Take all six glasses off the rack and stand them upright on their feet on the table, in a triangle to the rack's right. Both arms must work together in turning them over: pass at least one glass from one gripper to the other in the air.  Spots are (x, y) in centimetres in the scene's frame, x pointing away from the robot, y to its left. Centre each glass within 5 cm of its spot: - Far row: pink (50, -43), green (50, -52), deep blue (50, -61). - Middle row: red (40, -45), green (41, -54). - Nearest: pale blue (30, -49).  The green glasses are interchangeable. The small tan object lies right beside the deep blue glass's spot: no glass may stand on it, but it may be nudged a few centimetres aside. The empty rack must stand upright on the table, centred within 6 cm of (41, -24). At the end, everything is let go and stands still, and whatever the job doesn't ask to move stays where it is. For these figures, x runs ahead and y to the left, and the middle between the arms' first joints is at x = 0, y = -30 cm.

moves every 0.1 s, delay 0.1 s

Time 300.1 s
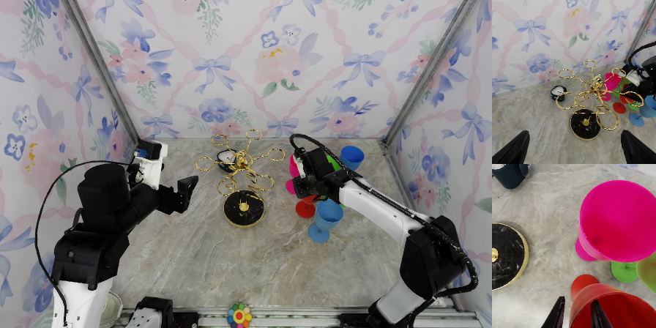C551 R545686376488582556595494530027 L461620341541534585590497457091

R500469494 L500504503
R502464486503498500532 L500504503
R505462478504498500532 L500504503
R509459466508499501517 L500504503
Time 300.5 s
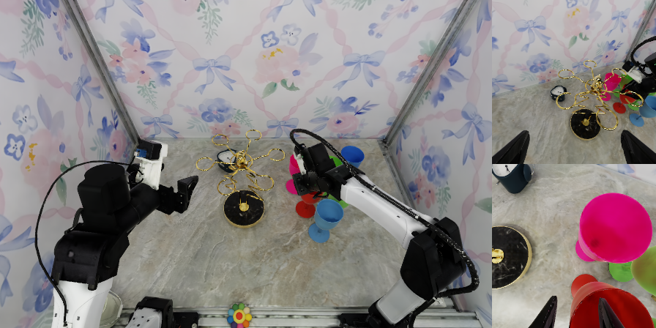C551 R545679375487581557595493531059 L461620341541534585590497457091

R512458458510499502500 L500504503
R512470462508500501500 L499504503
R510479474506500501500 L499504503
R514483479505501501533 L500504503
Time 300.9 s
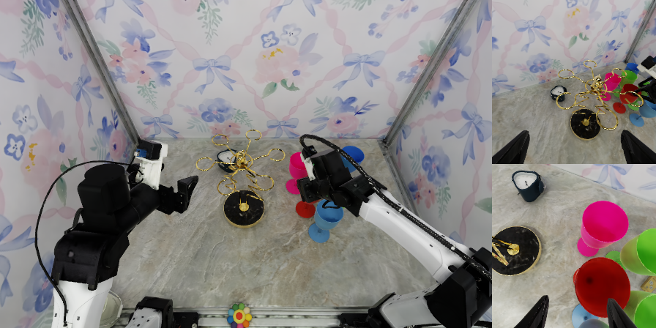C551 R547668365484574565595493532059 L461620341541534585590497457091

R518483476504500501533 L500504503
R527474473506499504517 L500504503
R534465472508498506500 L499504503
R541466473507497506500 L500504503
